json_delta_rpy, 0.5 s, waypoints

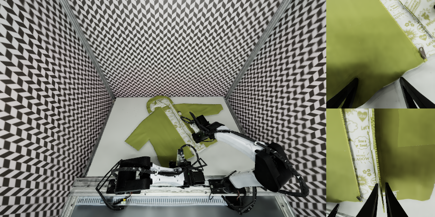R 276 -164 60, 21 9 -97, 41 -91 0, 15. L 126 -29 28, 63 -1 -78, 0 -100 1, 85. Camera -41 65 797, 63 1 -78, 0 -100 -1

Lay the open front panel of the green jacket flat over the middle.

{"right": {"position": {"x": -21.0, "y": 33.7, "z": -2.7}, "rotation": {"roll": 10.1, "pitch": 4.0, "yaw": 2.6}, "grip": 0.33}, "left": {"position": {"x": -3.5, "y": 2.3, "z": -4.6}, "rotation": {"roll": -0.2, "pitch": 1.5, "yaw": 1.0}}}
